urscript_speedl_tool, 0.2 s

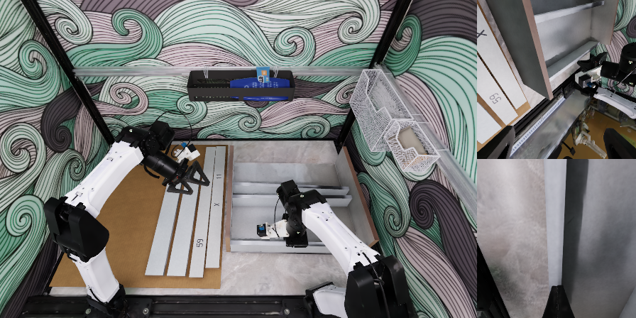R 165 789 319, 0 100 3, 2 -3 100, 0. L -133 631 422, 72 66 -18, 64 -75 -18, 91. Camera 895, -1 76 65, 100 1 0

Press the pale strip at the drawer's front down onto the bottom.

speedl(in_tool([-0.001, 0.000, 0.040, 0.00, 0.00, 0.00]), a=5) # right
rq_move(255) # right
speedl(in_tool([0.000, 0.000, 0.000, 0.00, 0.00, 0.00]), a=5) # left
rq_move(4) # left
